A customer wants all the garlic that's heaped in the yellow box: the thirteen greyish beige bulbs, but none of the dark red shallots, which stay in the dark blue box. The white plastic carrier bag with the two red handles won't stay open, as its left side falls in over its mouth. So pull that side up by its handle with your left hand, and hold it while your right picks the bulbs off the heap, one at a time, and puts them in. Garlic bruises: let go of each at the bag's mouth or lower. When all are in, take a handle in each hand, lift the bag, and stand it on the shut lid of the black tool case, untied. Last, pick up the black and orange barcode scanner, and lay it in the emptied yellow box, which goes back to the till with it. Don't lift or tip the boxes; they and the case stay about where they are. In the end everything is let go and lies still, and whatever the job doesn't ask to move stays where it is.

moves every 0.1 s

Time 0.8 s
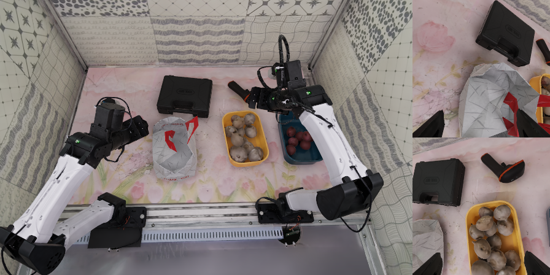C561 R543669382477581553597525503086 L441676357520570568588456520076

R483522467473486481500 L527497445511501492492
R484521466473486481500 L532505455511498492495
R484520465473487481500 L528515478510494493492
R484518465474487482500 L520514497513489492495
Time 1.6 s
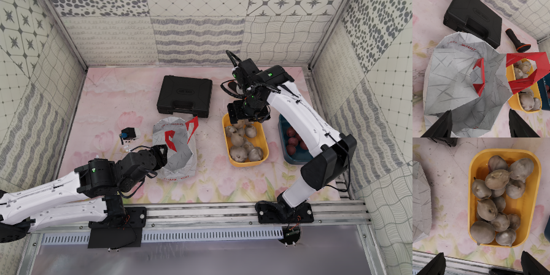C561 R530679369491598518598506519080 L459682342531556577583444507061

R506501491497501496500 L500494505504496498500
R506501492497500496500 L499495503503497499500
R505501493498500497500 L498497503502498500500
R505500493498500497500 L498497502
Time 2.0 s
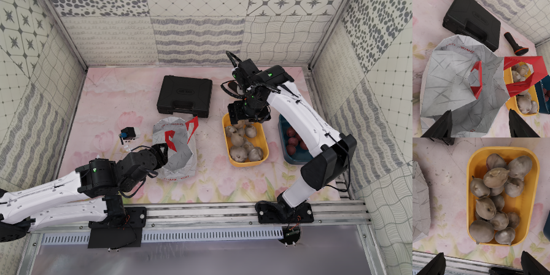C561 R530679369492598517598505518080 L459681343531554578582443507061

R504500494498500497500 L498498502
R503500495 L498498502
R502499497
hold
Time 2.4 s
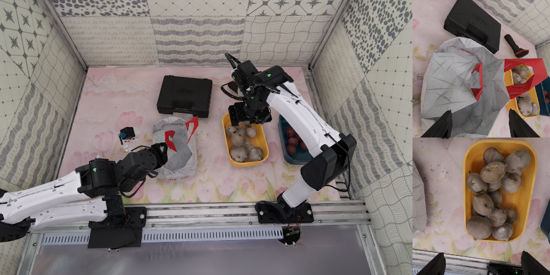C561 R531679367495599515598503518080 L459680343530553579582443508061

hold
hold
R499499502
R499499501
R499499501
R499499501
R499499501
R499499501
R499499501
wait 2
L505507511
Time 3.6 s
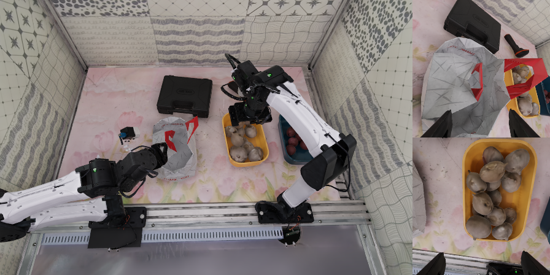C561 R532679367495599515598502518080 L459680343530553579582443507060

L508513521
L509515521
L512518518500504500494
L514514515500505498494
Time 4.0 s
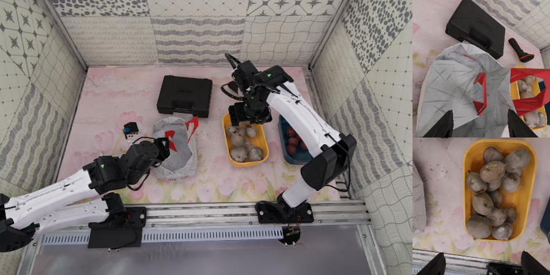C561 R532679367495599515598502518080 L459684351527554580583444510057

L513513515500504498500
L512512514500504498500
L511509508500504498500
L508508507500503498490
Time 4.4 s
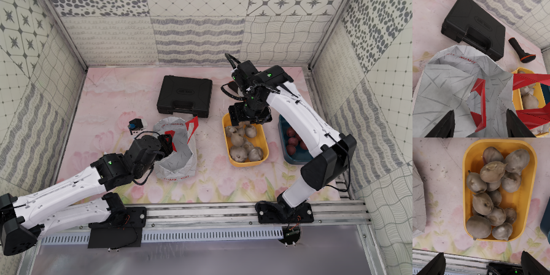C561 R532679367495599515598502518080 L462687355528554580583444508053

L507507506500503498490
L505509507500502499494
L505510506
L505510506
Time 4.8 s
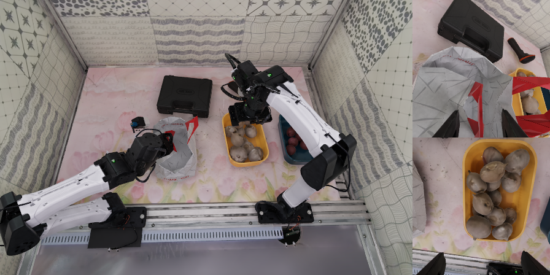C561 R532679367495599515598502518080 L463688358529553580583444508045

L504509505
L503508503500502499460
L502506501499502499460
L502505499499501498475
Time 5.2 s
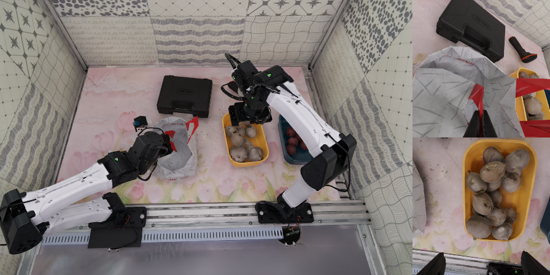C561 R532679367495599515598502518080 L463690359529554579583445507005

L501504499499501498495
L501504499
L501504499
L501504499
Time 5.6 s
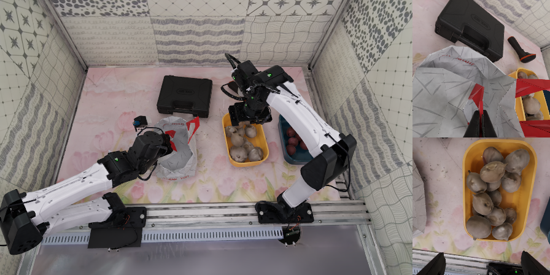C561 R532679367495599515598502518080 L464690359530554579583444507004

L500504498
L499504498
L499505498
L499504499
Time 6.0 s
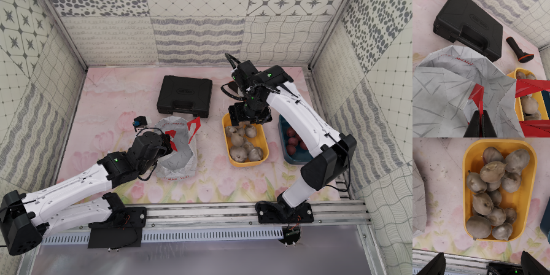C561 R532679367495599515598502518080 L464690359531553579582443507004

L499504499
L499504499
L499504499
L499504499
L499503499
L499503498
L499503498
L499503498
L499503499
L500502499
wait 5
L495494499501500497496
L491487499501500493496
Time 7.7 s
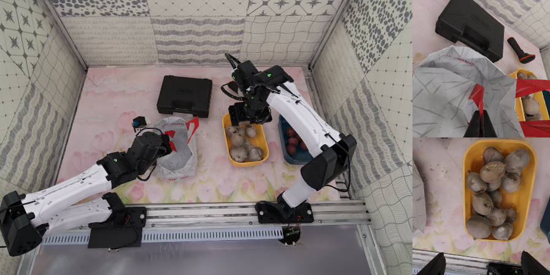C561 R532679367495599515598503518080 L463690359530553579581442507004

R500510513498507499500 L483481499500501491496
R499520525495515498500 L477473499501501489496
R499530536493521496500 L473472499502501488496
R500540542491525494500 L472473498502502488496
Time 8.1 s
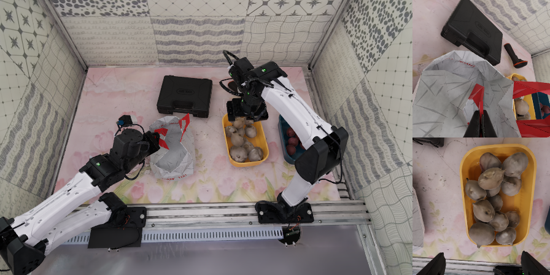C561 R530683373497599512600502506080 L454685358535550579574433510004

R502542543490527494494 L471477498503503488496
R503538542492528494494 L471480498504504489496
R505533536492528494495 L474484498504505489496
R506530529491528493500 L478487497505507490496
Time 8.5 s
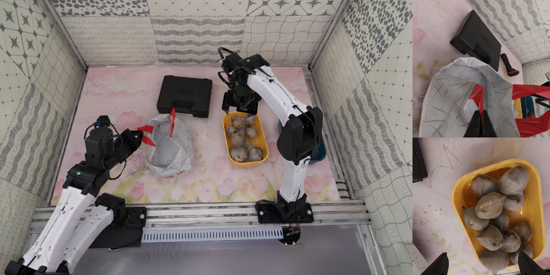C561 R528693387502600505598499480073 L441682358537546581564424514004

R508525519491528493500 L487488497506508489496
R509522512491528493500 L494488496507509489496
R511518502492521494500 L503487497508509493496
R511514498493513494500 L508485498508509496496
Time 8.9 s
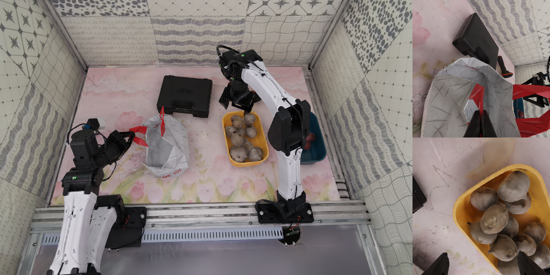C561 R528697392505600501591496459073 L436682357542542580556418513004

R511512496494507495500 L508485499508507499496
R510512497494504495500 L505486501508504500496
R510512497494503495500 L503487502507502501496
R509512498495502495500 L501488503507501501496
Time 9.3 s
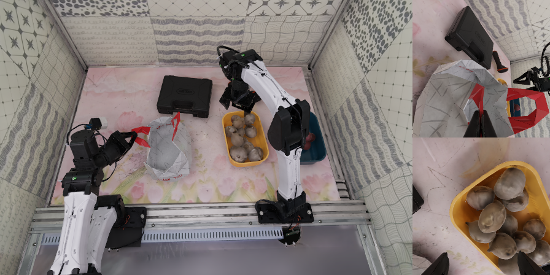C561 R529697391506600499589494456073 L438681356547540579555417509004

R508512498495502496500 L499489504506500501496
R506508498497501497500 L499490504506500501496
R504504498 L498492504505499502496
R502501498 L497493504504499502496
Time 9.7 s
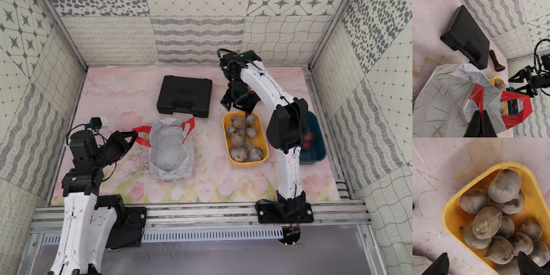C561 R530699391509600496589490455073 L438680356548538579555417506004

R501501498 L496495504503498502496
L497496503502498501496
L499497502
L499497501
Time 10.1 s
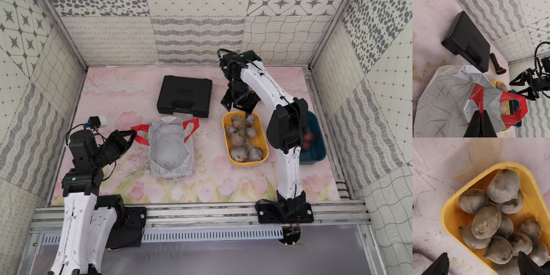C561 R530699391509599496588490455073 L437679357546537581556418506004

L500497500
L501498500
L501498500
L501498500
L501498500
L501498500
L501498500
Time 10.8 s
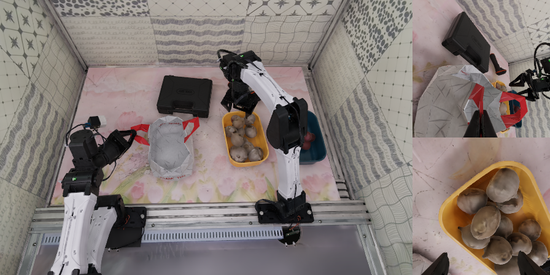C561 R531700391510599495588489455073 L437679357546537581556417506004

L501498500
L501498500
hold
hold
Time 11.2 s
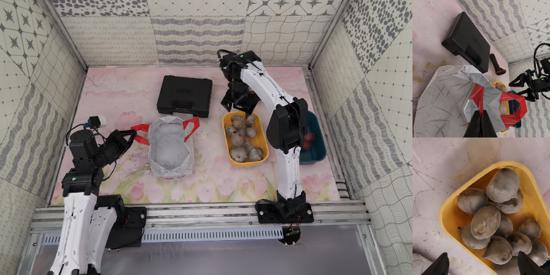C561 R531700391510599495588489455073 L437679357546537581556417506004

R503518498500498502500
R507536496500496503500
R506542498501494504500
R499533508506493508500
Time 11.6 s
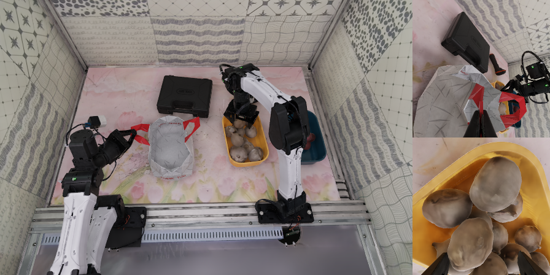C561 R535714386513598487589483458073 L437679357546537581556417506004

R493518515510493509500
R491510515509494509500
R490501514508496508500
R491497512507497507500
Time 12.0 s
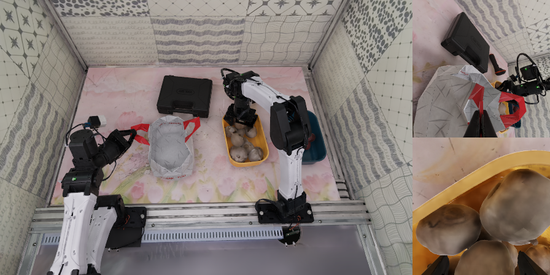C561 R535720388510599492591488461073 L437679357546536581556417506004

R493495508506498506500
R494494506505499505500
R495492505504499505495
R495490506504499505495
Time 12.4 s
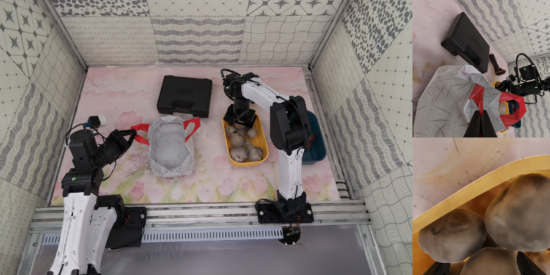C561 R534721388509599493592489462070 L437679357546536581556417506004

R495490505504499505491
R495490505504499504491
R496491504503499503491
R497495503502500502491
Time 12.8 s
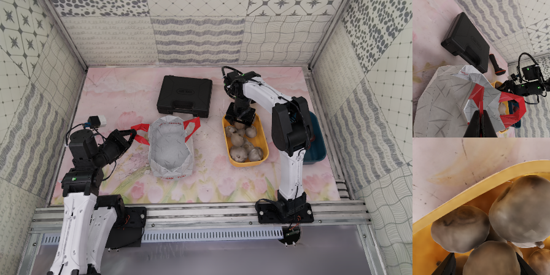C561 R533719389506600495592493462057 L437679357546536581556417506004

R498498502501500501491
R498500502501500501491
R497500503501500501491
R497500504501500501491
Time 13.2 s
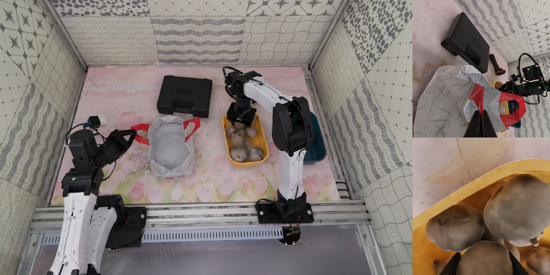C561 R534719389506600494592492462047 L437679357546536581556417506004

R497500504502500501491
R498500504502500501495
R498500504501500501495
R498489503501500501495
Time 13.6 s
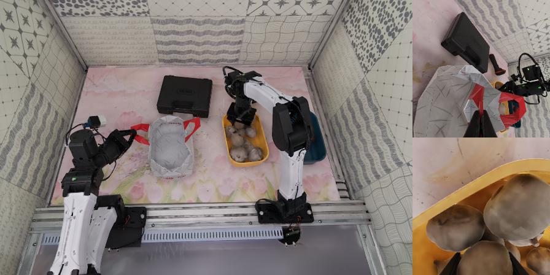C561 R534719389506600494592492462047 L437679357546536581556417506004

R498478503501500501506
R497452502504492501500
R499432497505484501500
R502423473504477500500
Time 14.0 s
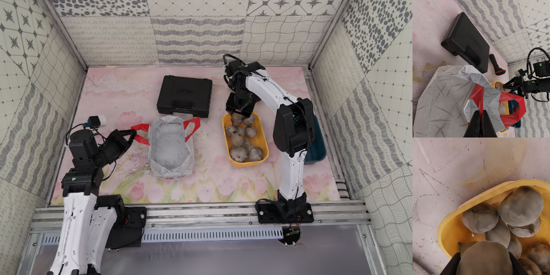C561 R531705394500600504595501468047 L437679357546536581556417506004

R503423453504473499500
R504436431503471497500
R505447422502471496500
R507467430501472495500
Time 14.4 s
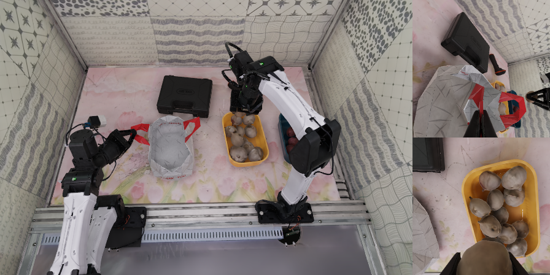C561 R529681378493598516600508497047 L437679357546536581556417506004

R509480443501473495500
R509496466499481494500
R508505482497489494500
R506509491496494494500
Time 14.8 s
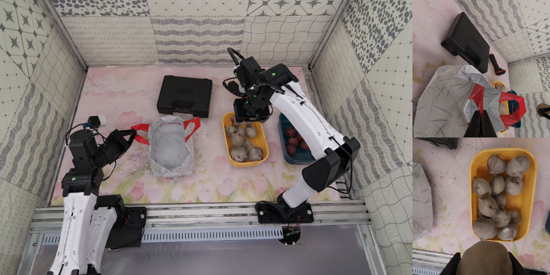C561 R530675368490598519599507515047 L437679357546536581556417506004

R505510493495497494500
R505510494495498494500
R505509494496499495500
R505509495496499495500
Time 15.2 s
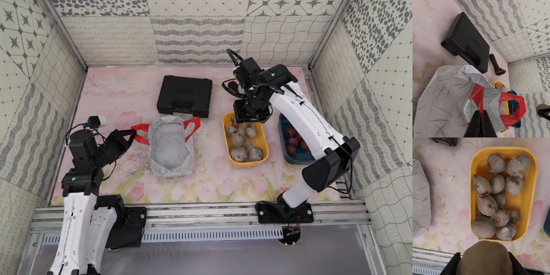C561 R530676367491598518598506517047 L437679357546536581556417506004

R504508496497500496500
R503505498498500497500
R501502500
hold
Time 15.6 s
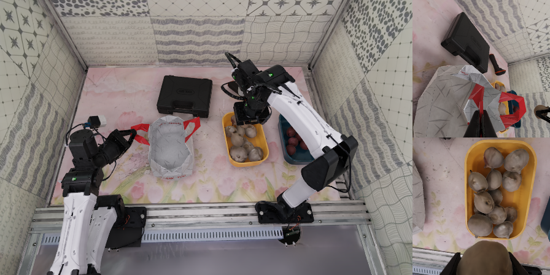C561 R531678366494599516598503518047 L437679357546536581556417506004

hold
hold
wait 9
R485497496503502501500
R471496492505503501500
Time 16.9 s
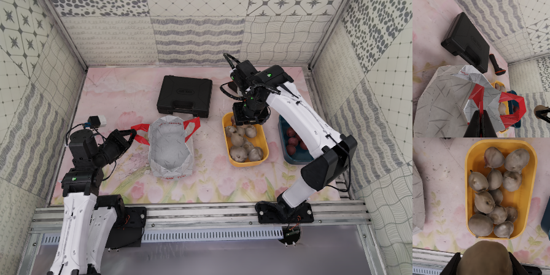C561 R529678365495599516598502518047 L437679357546536581556417506004

R449494486507504502500
R437493485508507502500
R430494486509510503500
R429495487510512502500
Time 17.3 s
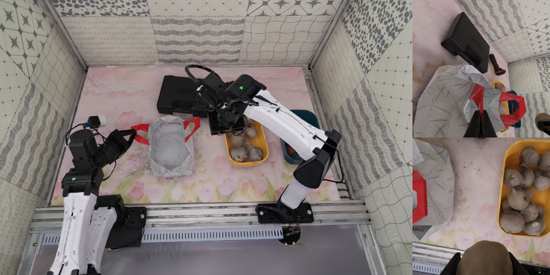C561 R507675357492597522598503521047 L437679357546536581556417506004

R432495488510514502500
R433493488510514502500
R435495489511514504500
R437497490512514506500
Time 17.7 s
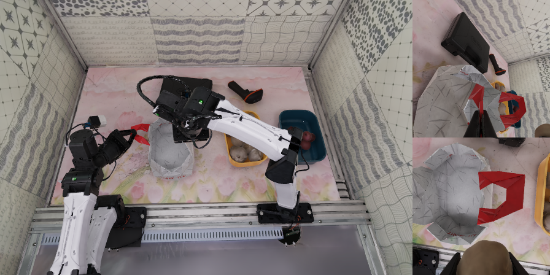C561 R481673350488594532599508515047 L437679357546536581556417506004

R444513505510512504500
R449526521509511502500
R468543543505509496500
R484553556502507492500
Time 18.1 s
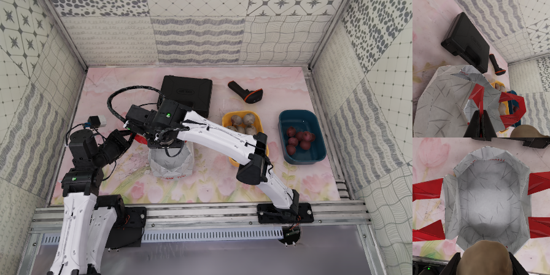C561 R464682352489592538599508509047 L437679357546536581556417506004

R496555565501505494500
R499553567502503497500
R497544556
R492540544502498501500
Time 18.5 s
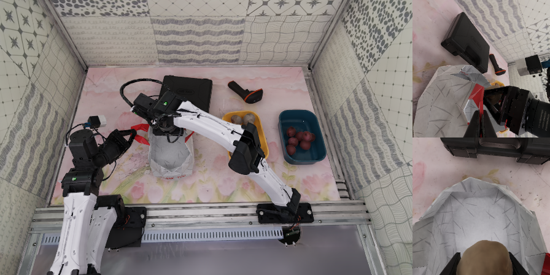C561 R465697372496592539600503502047 L437679357546536581556417506004

R490533530501497501500
R491528521501496500500
R494521514
R497516511
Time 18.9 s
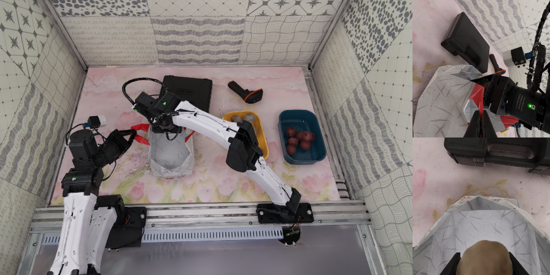C561 R462702377494591540600504505047 L437679357546536581556417506004

R499514507499499500515
R501514506498500499515
R502513505498500499510
R503513504
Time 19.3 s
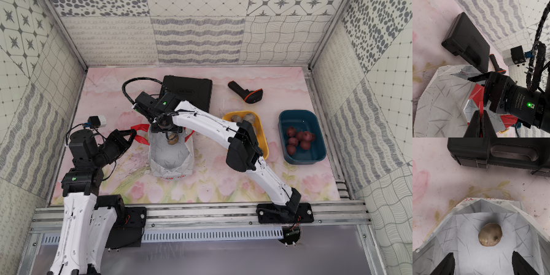C561 R461703378493591541600505506061 L437679357546537581556417506004

R503513504
R503513504
R503501493
R503487481
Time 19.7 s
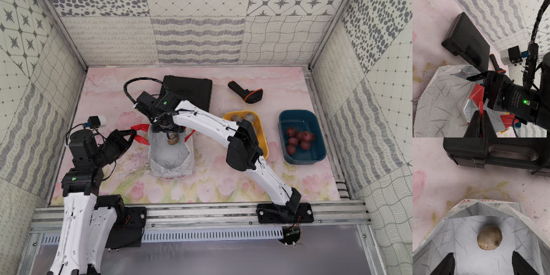C561 R462704378493591540600505505061 L437679357546537581556417506004

R504466460
R505445443
R507425432502500504500
R511409431506502509500
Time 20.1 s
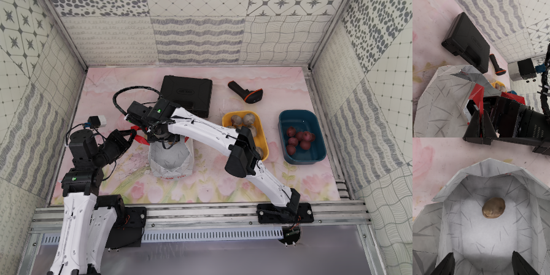C561 R460696362493593537600504509061 L437679357546537581556417506004

R538414444505503507500
R559422459504504504500
R581449485498502497500
R592471505494499492500
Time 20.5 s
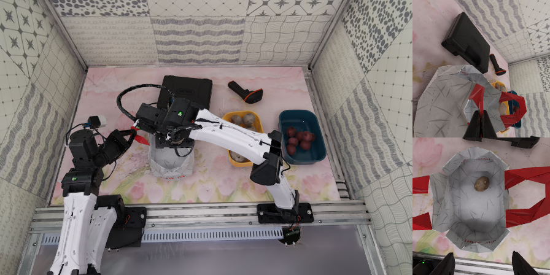C561 R472676349488592538599509510061 L437679357546537581556417506004

R594496518491496491500
R589509521490492492500
R577521519490488496500
R565527520491485500500
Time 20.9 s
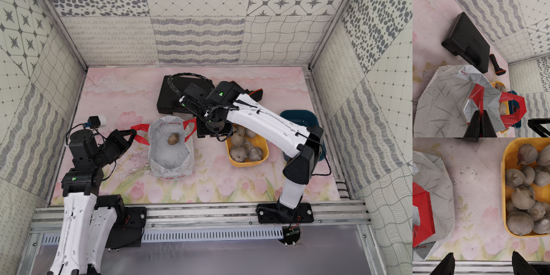C561 R508682359502597525599495509061 L437679357546537581556417506004

R555536523492484502500
R549542526492484502500
R536536522493483502500
R525528519494482503500
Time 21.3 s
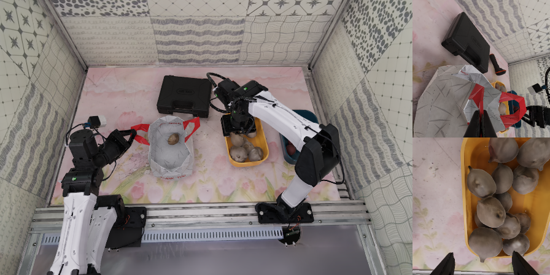C561 R527697367504599512598494517061 L437679357546537581556417506004

R513515513494483503500
R508512508492484501500
R502508502494488500500
R499501499496492501500
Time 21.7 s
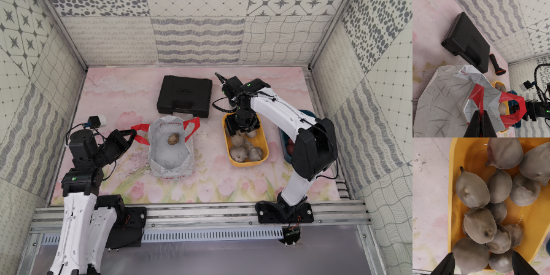C561 R530702371503600506596495529061 L437679357546537581556417506004

R497493498499495502500
R498492498500497502500
R498492498
R499492498
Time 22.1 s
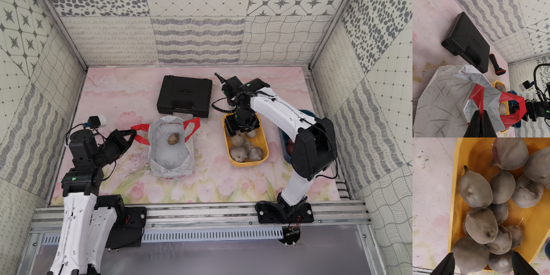C561 R530702370502600505594496533061 L437679357546537581556417506004

R499492498
R500494498
R500496498
R501497498
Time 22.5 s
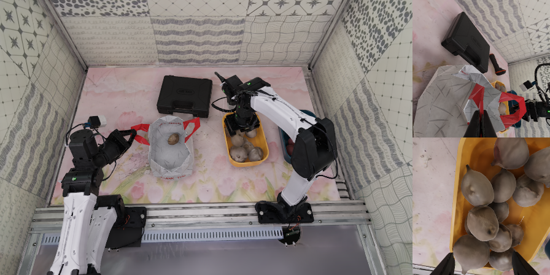C561 R530701370502600505594497533061 L437679357546537581556417506004

R500497499
R500497500
R500497500
hold
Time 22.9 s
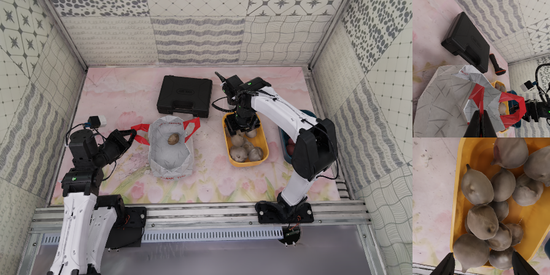C561 R530701370502600505594497533061 L437679357546537581556417506004

hold
hold
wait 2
R500519502
R500538503
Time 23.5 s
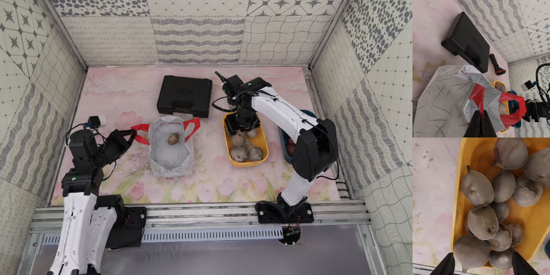C561 R530702370501600505594497533061 L437679357546537581556417506004

R500549503501500499500
R500550504
R497539508
R497533509503500500500
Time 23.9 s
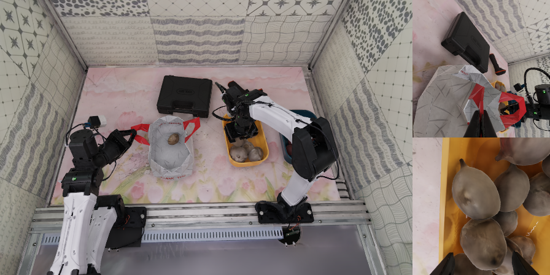C561 R530713369501600506594497533061 L437679357546537581556417506004

R498527507
R500523504
R501520502
R502518500498500497500
